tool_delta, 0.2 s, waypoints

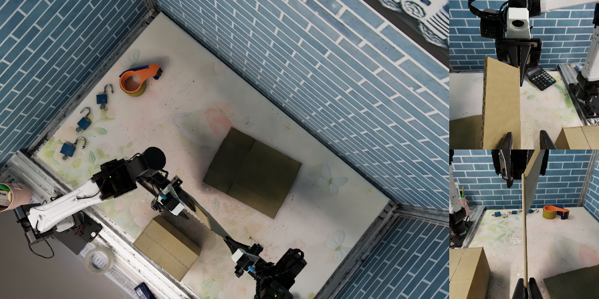R 12 1057 -176, -75 18 64, 65 0 76, 2. L -97 1006 -90, 71 25 -66, -67 -3 -74, 23. Camera 1355, 0 100 8, 100 0 0

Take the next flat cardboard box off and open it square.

R500500500500500500498 L470501469501502507501
